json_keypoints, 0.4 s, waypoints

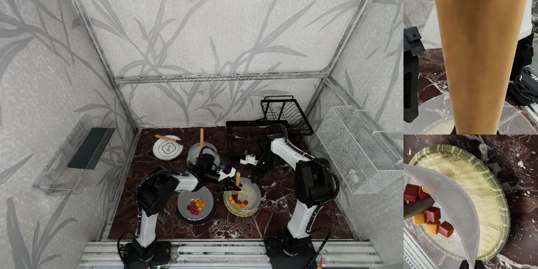R 268 -197 97, -29 37 -88, 57 -67 -47, 5. L 216 -109 145, -41 -91 -10, -91 40 9, 17. Camera -132 36 904, 67 1 -75, -3 -100 -4
{"right": {"points": [302.2, -241.4, 202.8, 260.7, -188.3, 102.7, 275.3, -205.4, 90.8]}, "left": {"points": [264.3, -0.2, 157.5, 198.9, -101.9, 146.9, 232.4, -116.5, 143.6]}}

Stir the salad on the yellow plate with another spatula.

{"right": {"points": [301.8, -240.4, 203.5, 261.6, -189.4, 102.0, 273.5, -203.6, 92.3]}, "left": {"points": [259.9, -55.6, 159.7, 192.5, -154.7, 148.6, 209.9, -164.2, 145.9]}}
